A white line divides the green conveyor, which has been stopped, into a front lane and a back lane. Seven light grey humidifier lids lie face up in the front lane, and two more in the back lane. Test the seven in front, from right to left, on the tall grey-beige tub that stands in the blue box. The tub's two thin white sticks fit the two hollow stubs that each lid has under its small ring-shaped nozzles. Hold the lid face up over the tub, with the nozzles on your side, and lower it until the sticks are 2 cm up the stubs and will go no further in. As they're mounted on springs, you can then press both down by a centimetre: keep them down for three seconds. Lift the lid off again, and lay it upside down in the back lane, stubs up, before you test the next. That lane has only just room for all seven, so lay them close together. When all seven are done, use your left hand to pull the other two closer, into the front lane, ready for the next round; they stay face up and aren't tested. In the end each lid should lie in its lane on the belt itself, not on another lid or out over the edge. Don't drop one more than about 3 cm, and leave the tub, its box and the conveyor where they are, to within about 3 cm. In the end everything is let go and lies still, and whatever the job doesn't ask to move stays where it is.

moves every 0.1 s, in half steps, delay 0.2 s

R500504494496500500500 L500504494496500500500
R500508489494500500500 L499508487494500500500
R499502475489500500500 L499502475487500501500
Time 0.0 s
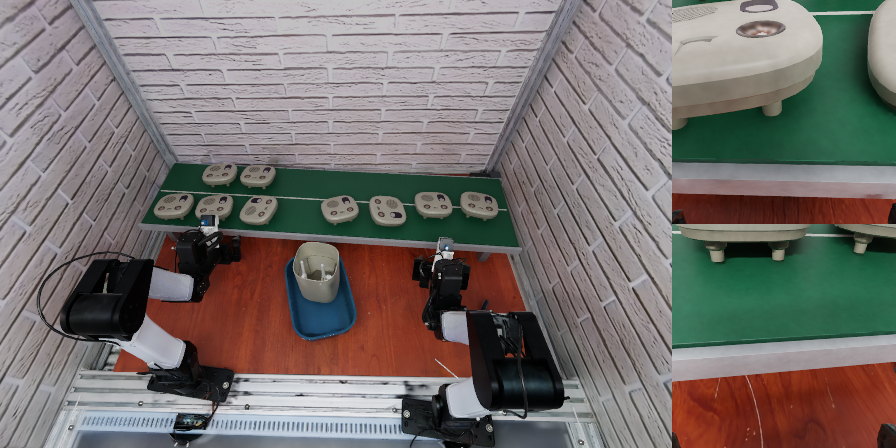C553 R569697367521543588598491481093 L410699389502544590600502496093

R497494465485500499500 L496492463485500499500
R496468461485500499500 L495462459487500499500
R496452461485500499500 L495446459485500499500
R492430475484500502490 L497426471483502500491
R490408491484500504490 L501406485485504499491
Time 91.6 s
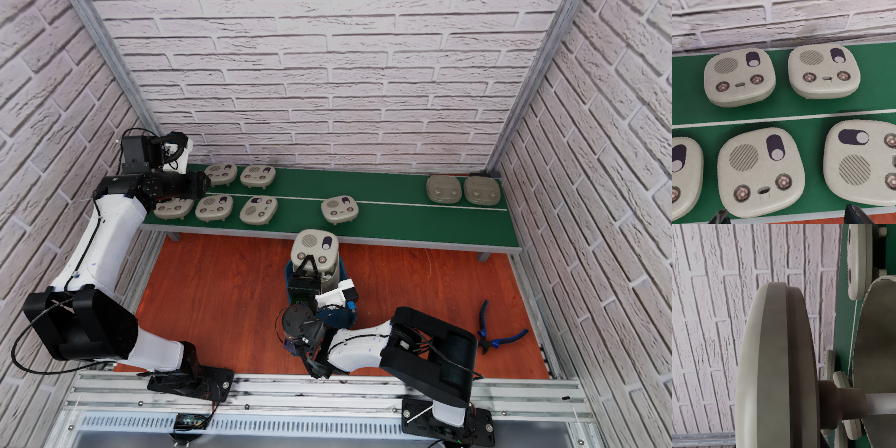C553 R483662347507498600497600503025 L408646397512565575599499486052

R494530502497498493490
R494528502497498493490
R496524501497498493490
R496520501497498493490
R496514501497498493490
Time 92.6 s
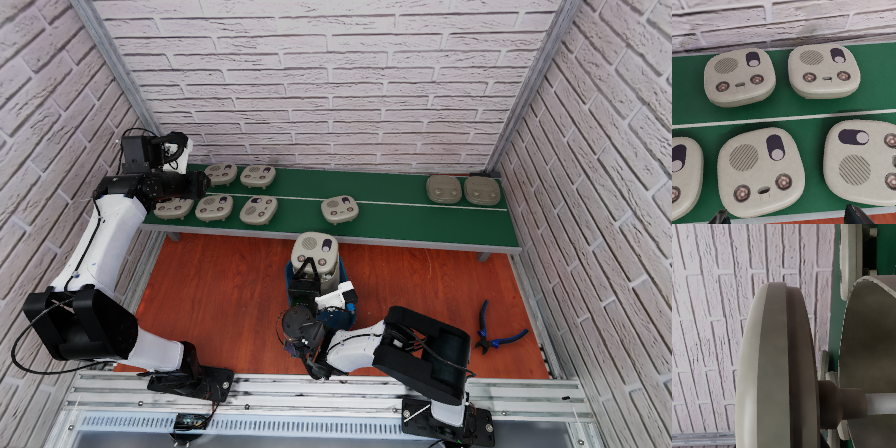C553 R482665347507498600499600502025 L408646397512565575599499486052

hold
hold
hold
hold
hold
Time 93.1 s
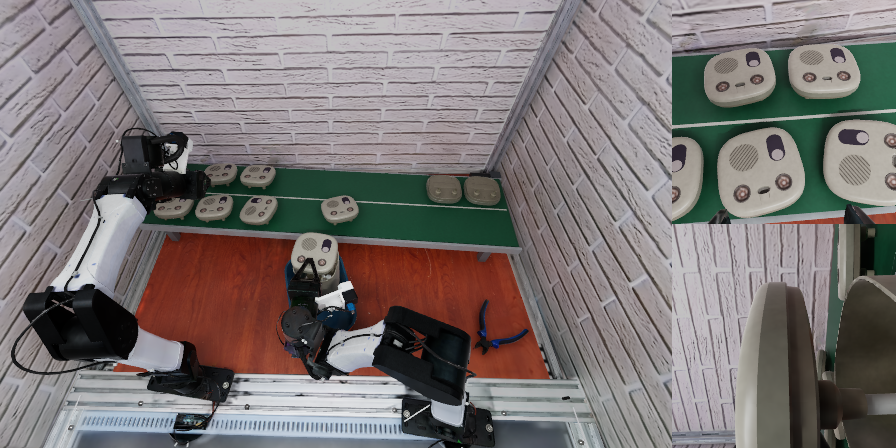C553 R482665347507498600500600502025 L408646397512565575599499486052

hold
hold
hold
hold
hold
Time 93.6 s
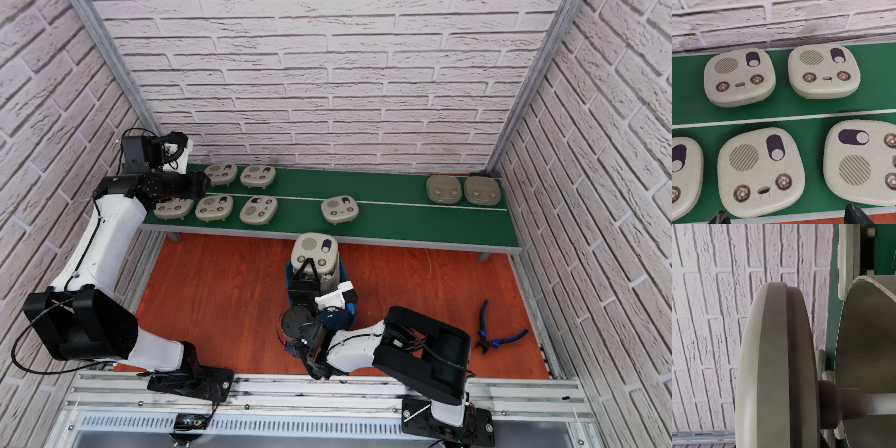C553 R482665347507498600500600502025 L408646397512565575599499486052

hold
hold
hold
hold
hold
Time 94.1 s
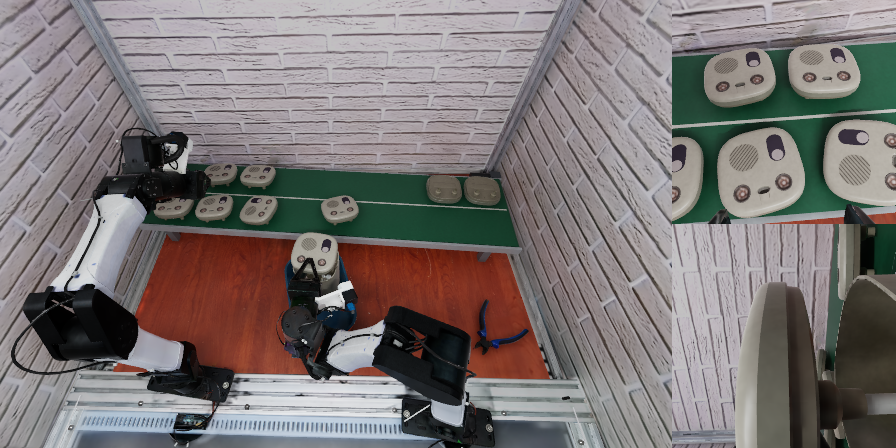C553 R482665347507498600500600502025 L408646397512565575599499486052

hold
hold
hold
hold
hold
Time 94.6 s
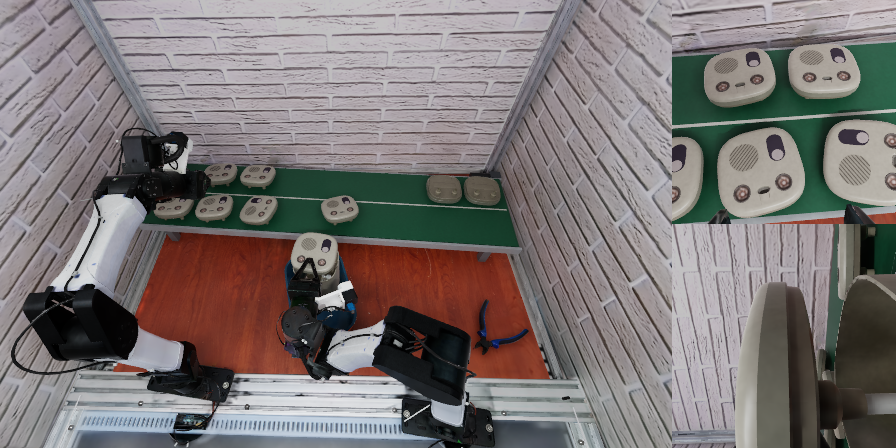C553 R482665347506498600500600502025 L408646397512565575599499486052

hold
hold
hold
hold
hold
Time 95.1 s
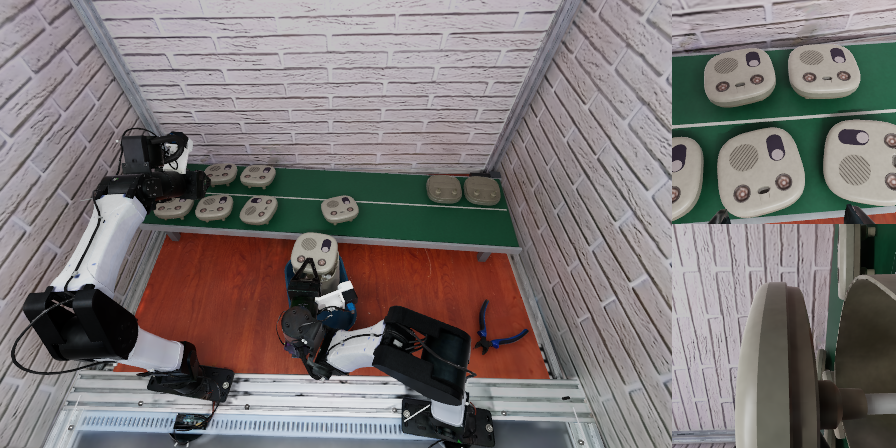C553 R482665347506498600500600502025 L408646397512565575599499486052

hold
hold
hold
hold
hold
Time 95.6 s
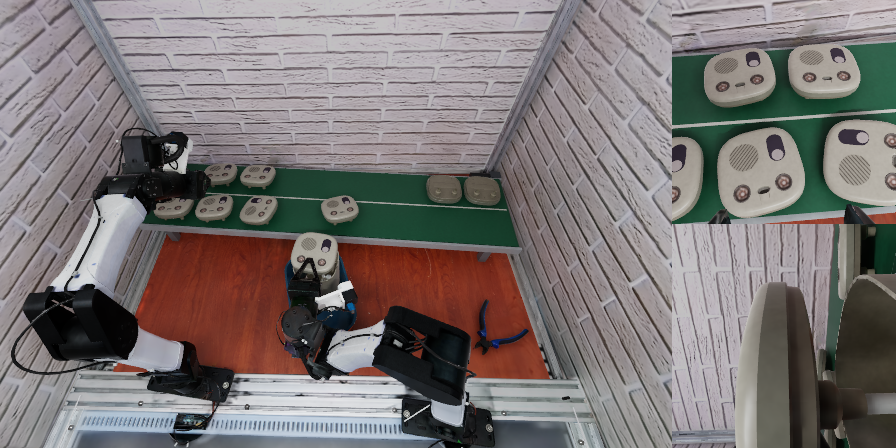C553 R482665347506498600500600502025 L408646397512565575599499486052

hold
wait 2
R500486500
R500474500
R500462500
R501448502
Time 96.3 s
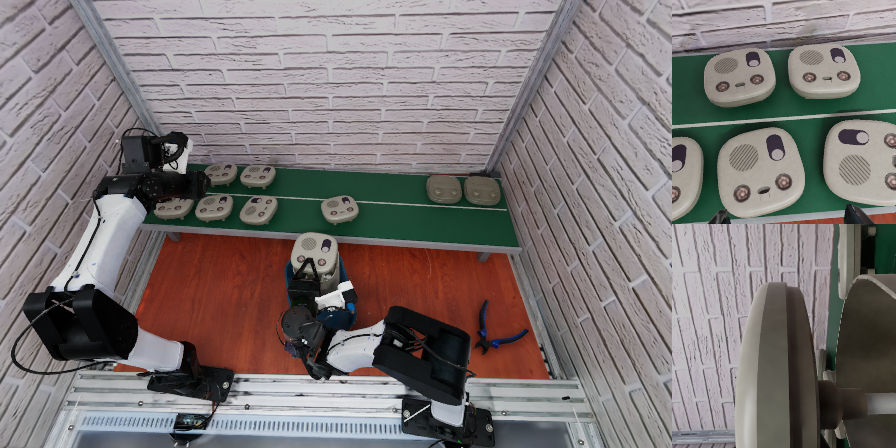C553 R482665347506499600500600501025 L408646397512565575599499486052

R501436502
R501428502502502506490
R503436501503504507490
R504444500504504509490
R504452500504504511490
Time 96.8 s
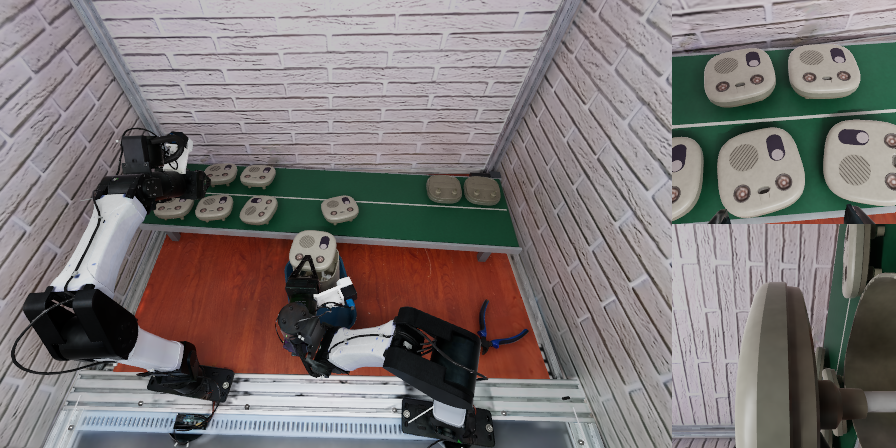C553 R482662348505500600505600500025 L408646397512565575599499486052

R506454500505504513490
R506452500505504513490
R506452500505504513490
R506456500505504513490
R506464500504504511490
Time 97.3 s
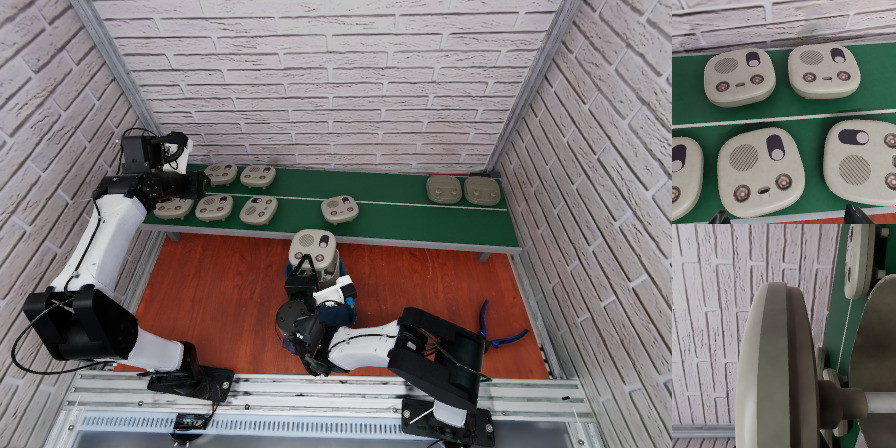C553 R481661348505500600505600499025 L408646397512565575599499486052

R506480500503504507490
R506494500
R504502499
R504502499
hold
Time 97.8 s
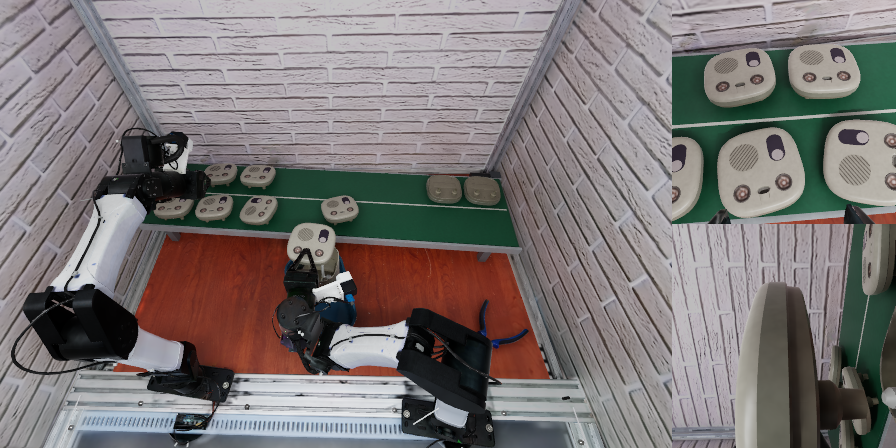C553 R481656348505499600500600501025 L408646397512565575599499486052

hold
R500504500
R500506500
R500506500
R500506500
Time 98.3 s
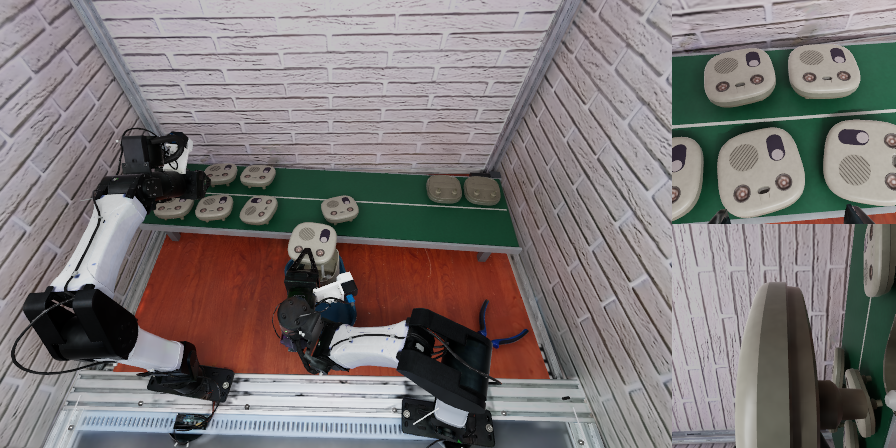C553 R482655348506498600499600502025 L408646397512565575599499486052

R500506500
R500506500
R498504501498500494490
R498504501496500491490
R497488503495498481490
R495470508493498471490
R493432526492496452490
R492402546492494436490
R500394573491492417490
R510408593491494400490
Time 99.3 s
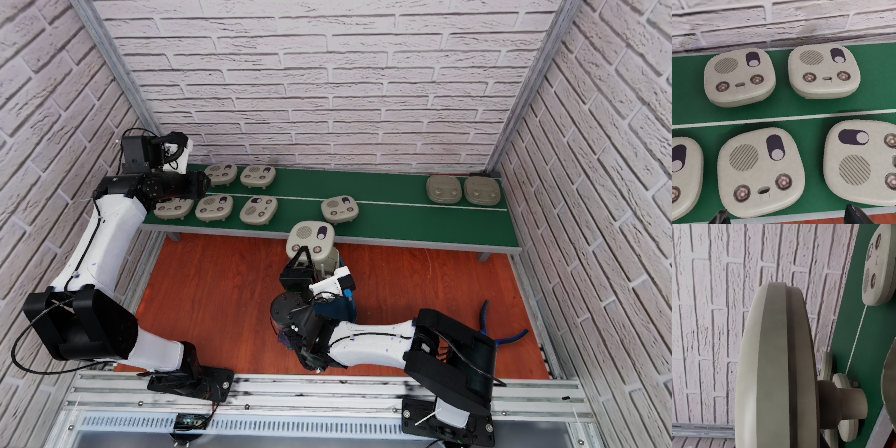C553 R480651349506501600515599498025 L408646397512565575599499486052

R517450605485492384490
R519482609481490374490
R522514612475488368490
R522536616471486365490
R530548617469482364490
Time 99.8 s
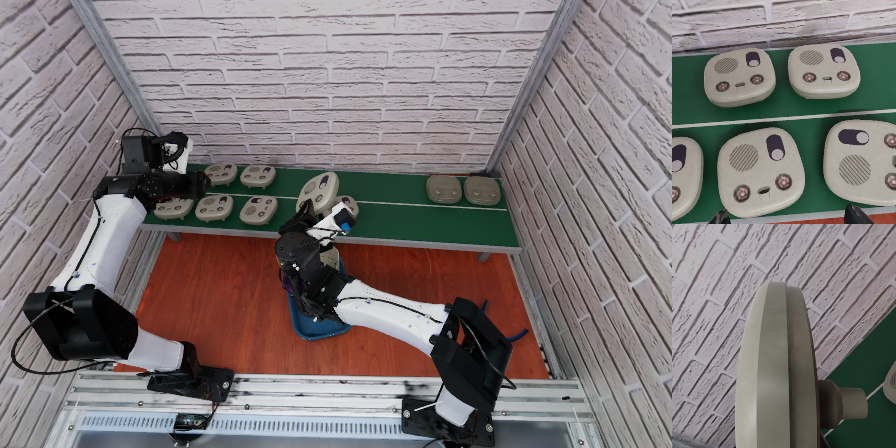C553 R487634371508503600571570492025 L408646397512565575599499486052

R539548616467480367490
R551542613467476371490
R559536612467474376490
R570536608464470379490
R579540604462468380490
